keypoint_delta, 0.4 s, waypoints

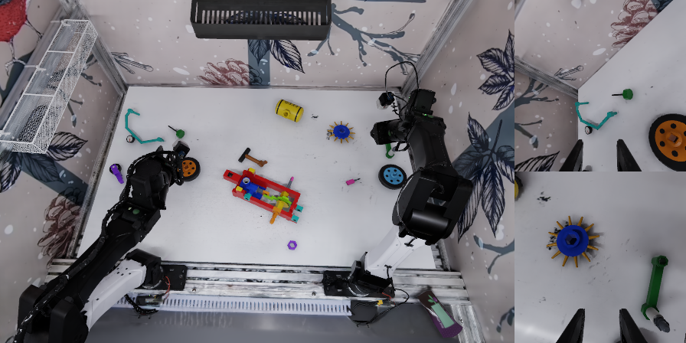R 381 778 535, -12 84 53, 98 1 21, 31. L -276 716 429, -9 31 95, 69 70 -17, 28. Camera 908, -1 89 45, 100 1 0

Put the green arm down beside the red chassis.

R555561571550532460561518436 L500500500500500500500500500
